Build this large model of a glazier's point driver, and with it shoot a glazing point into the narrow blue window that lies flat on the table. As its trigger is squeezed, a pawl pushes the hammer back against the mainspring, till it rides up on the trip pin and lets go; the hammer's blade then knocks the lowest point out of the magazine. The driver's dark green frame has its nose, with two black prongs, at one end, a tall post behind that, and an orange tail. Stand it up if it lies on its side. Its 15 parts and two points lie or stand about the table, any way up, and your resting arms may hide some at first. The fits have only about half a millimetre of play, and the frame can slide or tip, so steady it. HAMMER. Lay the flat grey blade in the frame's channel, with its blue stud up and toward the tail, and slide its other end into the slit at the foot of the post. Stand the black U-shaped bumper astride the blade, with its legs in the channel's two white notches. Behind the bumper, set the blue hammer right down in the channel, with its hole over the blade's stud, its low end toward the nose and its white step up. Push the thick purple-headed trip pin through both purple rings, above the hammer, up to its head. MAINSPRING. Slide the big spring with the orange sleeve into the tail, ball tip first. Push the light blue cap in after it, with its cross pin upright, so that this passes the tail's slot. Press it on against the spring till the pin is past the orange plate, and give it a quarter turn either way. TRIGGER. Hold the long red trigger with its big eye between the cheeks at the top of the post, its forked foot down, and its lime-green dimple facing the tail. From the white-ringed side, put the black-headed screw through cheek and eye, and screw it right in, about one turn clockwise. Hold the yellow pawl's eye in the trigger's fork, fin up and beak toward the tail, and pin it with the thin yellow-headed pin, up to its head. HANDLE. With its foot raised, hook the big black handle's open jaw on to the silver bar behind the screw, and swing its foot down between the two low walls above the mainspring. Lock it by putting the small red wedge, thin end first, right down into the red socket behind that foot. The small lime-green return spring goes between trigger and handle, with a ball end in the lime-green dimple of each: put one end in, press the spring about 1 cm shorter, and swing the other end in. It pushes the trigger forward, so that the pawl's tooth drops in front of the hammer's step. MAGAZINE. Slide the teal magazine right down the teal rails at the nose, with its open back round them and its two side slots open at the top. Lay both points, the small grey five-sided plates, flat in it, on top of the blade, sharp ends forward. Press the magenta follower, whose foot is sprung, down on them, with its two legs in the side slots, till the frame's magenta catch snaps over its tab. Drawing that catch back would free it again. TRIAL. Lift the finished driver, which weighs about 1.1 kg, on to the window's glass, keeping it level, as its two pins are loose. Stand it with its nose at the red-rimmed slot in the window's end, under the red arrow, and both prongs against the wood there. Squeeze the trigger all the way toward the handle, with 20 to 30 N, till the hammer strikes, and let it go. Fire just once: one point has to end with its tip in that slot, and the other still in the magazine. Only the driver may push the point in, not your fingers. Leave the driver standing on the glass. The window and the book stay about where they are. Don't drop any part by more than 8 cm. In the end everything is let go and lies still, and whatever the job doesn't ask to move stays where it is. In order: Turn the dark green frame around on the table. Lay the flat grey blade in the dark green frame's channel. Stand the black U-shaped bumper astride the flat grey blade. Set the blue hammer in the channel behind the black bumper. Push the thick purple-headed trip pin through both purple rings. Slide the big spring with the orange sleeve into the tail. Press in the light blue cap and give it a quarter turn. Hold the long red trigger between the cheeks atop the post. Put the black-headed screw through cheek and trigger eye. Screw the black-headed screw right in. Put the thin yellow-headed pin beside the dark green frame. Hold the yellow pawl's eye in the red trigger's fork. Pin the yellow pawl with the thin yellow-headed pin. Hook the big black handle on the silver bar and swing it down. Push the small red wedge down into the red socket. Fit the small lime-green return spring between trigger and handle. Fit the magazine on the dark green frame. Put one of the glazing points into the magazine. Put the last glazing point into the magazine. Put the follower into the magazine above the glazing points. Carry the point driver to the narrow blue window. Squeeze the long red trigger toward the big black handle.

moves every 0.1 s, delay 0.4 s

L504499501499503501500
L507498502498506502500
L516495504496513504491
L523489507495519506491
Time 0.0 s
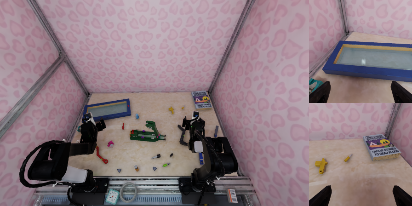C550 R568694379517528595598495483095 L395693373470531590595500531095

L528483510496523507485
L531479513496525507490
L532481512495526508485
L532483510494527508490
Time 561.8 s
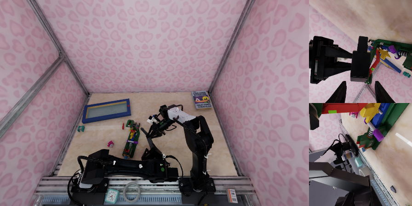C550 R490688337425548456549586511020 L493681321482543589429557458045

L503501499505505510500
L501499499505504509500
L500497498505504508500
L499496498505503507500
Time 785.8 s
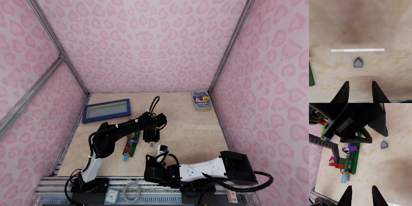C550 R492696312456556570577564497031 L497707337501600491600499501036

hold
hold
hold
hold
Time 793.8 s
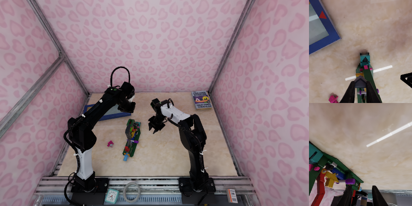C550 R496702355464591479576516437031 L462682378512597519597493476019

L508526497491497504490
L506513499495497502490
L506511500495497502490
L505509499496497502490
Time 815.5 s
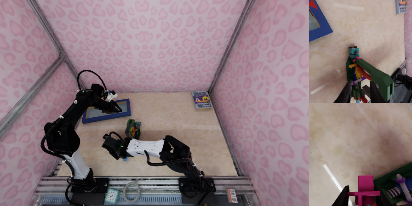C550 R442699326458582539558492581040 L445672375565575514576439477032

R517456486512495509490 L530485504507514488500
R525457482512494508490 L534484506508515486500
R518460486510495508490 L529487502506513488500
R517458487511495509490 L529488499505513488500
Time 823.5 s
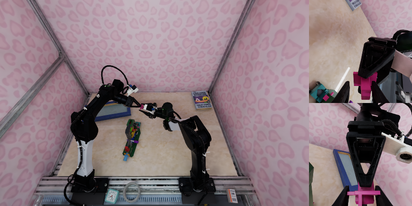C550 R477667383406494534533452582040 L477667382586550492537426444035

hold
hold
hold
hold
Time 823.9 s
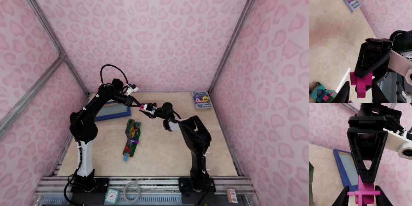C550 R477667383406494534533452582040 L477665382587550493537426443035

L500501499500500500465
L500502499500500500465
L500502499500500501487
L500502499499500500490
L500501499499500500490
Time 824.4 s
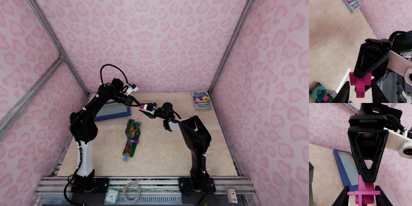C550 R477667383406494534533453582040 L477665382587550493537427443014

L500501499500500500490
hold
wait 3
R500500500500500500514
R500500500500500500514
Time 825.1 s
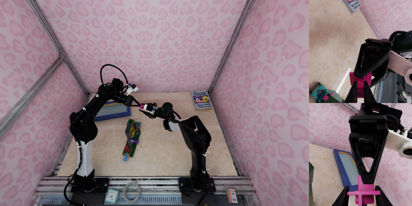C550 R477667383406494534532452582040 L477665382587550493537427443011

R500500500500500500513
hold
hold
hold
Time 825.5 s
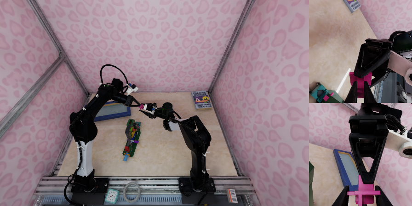C550 R477667383406495534532452582046 L477665382587550493537427443011

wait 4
R502500499
R505500498
R510501496
R514501494
R517500491
R517494489
R517489487503499501500 L498503501499499503490
R517484486503499501500 L497505501499498507490
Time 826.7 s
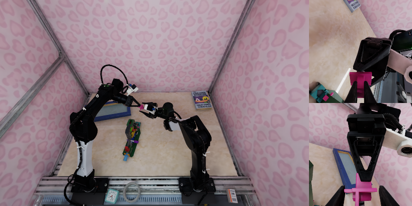C550 R478669383406495535533453582052 L477665382586550493537427443011

R517487483498501500500 L493511502498495514490
R517493481492504498500 L491516503498493519490
R517503479485506495500 L489522503496491524490
R517510480480507494500 L487525503495489526490
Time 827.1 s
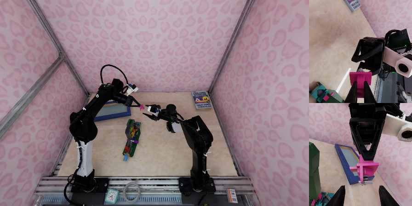C550 R484673382407499536533456584052 L476666382586551493539427444011

R518516482477509493500 L485526504495488528490
R518522483474510492500 L483530505494488529490
R519525483473511491500 L482533505493487529490
R519526482473511491500 L482538505492487529490
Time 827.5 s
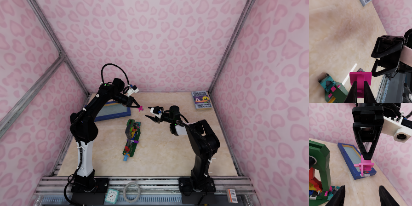C550 R489673376408506538534464587052 L475669382575567498555437445011

R517527481473510491500 L483550500489485530490
R514529480473510491500 L486555496489485531490
R510530481472509491500 L489556492489484530490
R507530482473509491500 L490557490489484530490
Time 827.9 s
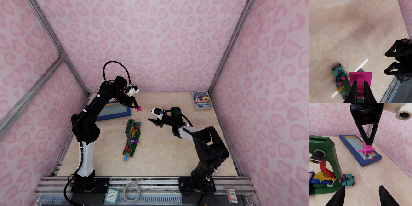C550 R494678371413523544540482590052 L472672383556583504573453450011

R504521487480507493500 L489549493490486523490
R501515489482507494500 L487549493491487522490
R500511493483507495500 L487545493492487521490
R499506495487505496500 L488540494492489518490
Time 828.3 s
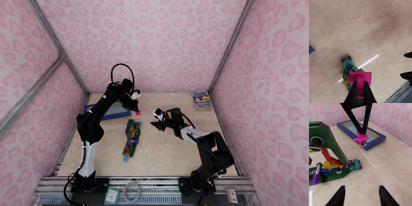C550 R498688367420542543548502588052 L471681380533594504587471460011

R499508495487505496500 L491537494493490516490
R499512494487505496500 L491534494493492514490
R498513493486504496500 L490530495494492512490
R498512494488504496500 L491529495493493511490
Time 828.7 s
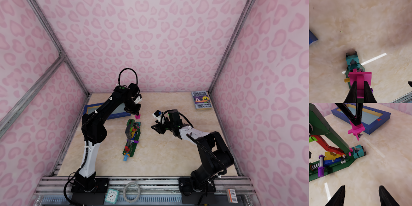C550 R499693364426554539554514583052 L471689378518598503593484468011

R498509495490503496500 L491531494493493512490
R498507495491503497500 L491532493493493512490
R498506496492502497500 L493529494494494512490
R498504497494501498500 L492526494494494511490
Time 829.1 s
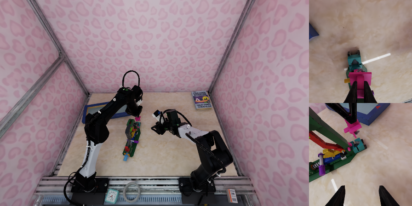C550 R499698363430562535559523578052 L470691378512599503595489472011

R498501497497500499500 L491527494494494511490
R497499498 L491524496494494509490
R497498498 L492521497495495508490
R497497498 L492519498495496507490
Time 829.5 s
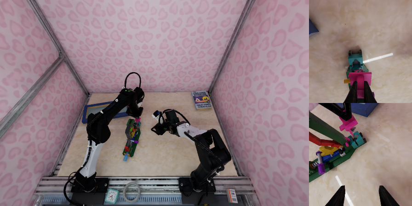C550 R499700362433567531562527574052 L470695376506600501596494474011

R497497499 L493518498496496507490
R497497499 L494518498496497507490
R498497500 L493518498496497506490
R499497501 L494515498496497505490
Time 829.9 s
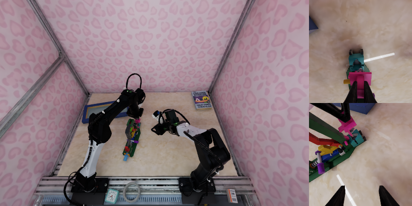C550 R499701362433567531562528573052 L470696376504600500597496476011

R500498501 L496509498498498504490
R500498501 L497503499
hold
hold
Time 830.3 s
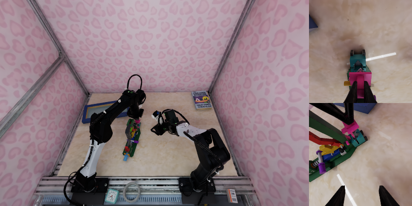C550 R499700361433568530561528574052 L469700376500600497598499478011

hold
hold
hold
hold
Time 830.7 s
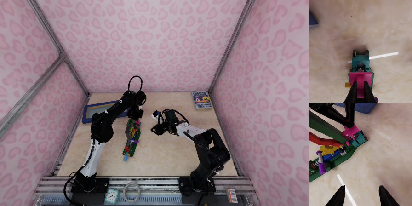C550 R499700362433568530561528574052 L468701376498600496598501479011

L500501501
L499504503
L498505504
L498505503
L498505503
L498505503
L498505502
L498504502
L498504502
L499504502
L499504501
L499504500
L499504499
L499503499
L499502500
hold
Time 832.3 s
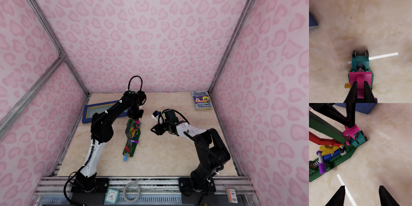C550 R499700362433568530561528574052 L468701376498600497598501479011

hold
hold
hold
L499500501500499499490
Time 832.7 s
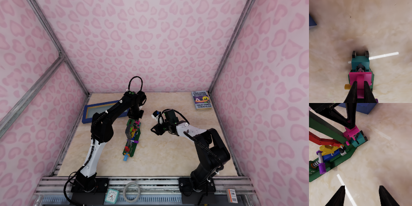C550 R499700362433568530561528574052 L468702376498600497598501478011

L499500502
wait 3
L502499500
L502499500
L502499500
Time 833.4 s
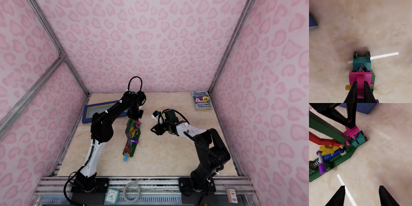C550 R499700362433568530561528574052 L468702376498600497598501479011

hold
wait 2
L503499500
L504499499501501500490
L504499499
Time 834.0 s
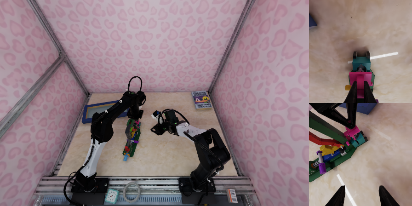C550 R499700362433567530561528574052 L468702376498600496598501479011

L503499499
L502499499
L501499499
L501499499
L501499498
L501499499
hold
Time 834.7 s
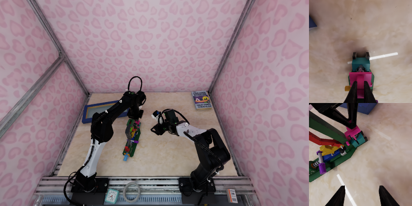C550 R499700362433567530561528574052 L468702376499600497598500479011

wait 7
L499501500
L499502500
L499503500499500501490
L500503501
L500504501
L501505502
L501505501
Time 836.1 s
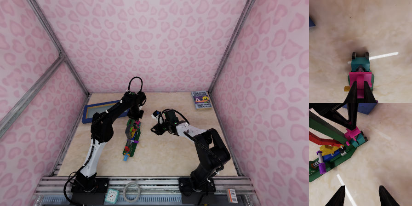C550 R499700362433567530561528574052 L468703376498600496598501479011

L500505501
L500505501
L500505501
L500505500
L500505500
L500504500
L500503500
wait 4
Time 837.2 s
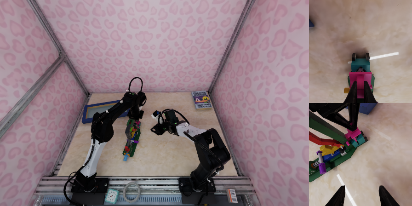C550 R499700362433567530561528574052 L468704376498600496598501479011

L500503500
L500505500
L500508499
L500510499
L500510499
L501509499500500499490
L500506499
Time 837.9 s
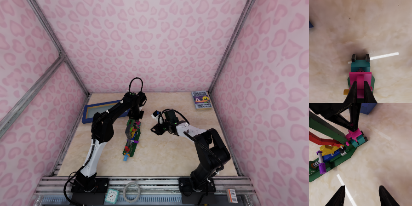C550 R499700362433567530561528574052 L468706376498600496598501479011

L500503499
L500503498
L500503498
L500503498
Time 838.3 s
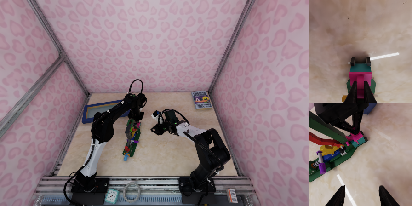C550 R499700362433567530561528574052 L468708376498600496598501479011

L500503498
L500503498
L500503498
L500503498
L500503498
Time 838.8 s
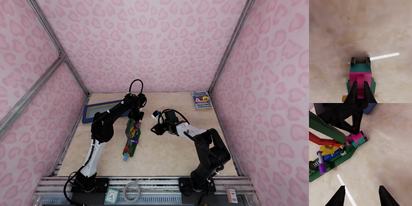C550 R499700362433567530561528574052 L468708376498600497598501479011

L500503498
L500503498
L500503498
L500502499
L499501499
L499501499
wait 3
L500501499500500500514
L500501499500500500508
L500500500500500500505
L502495503
L502494503
L502494504
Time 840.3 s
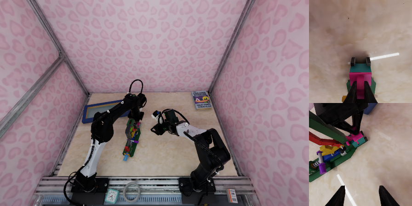C550 R499700362433567530561528574052 L468709376497600496598502479021

L502494504
L502494503
L501496502
L500498500
hold
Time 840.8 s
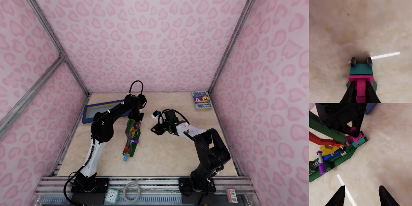C550 R499700362433567530561528574052 L468709376498600496598502479018

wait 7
L500494500
L500490500
L500481501
L499475500
L496469502502501499500
L492470503504503499500
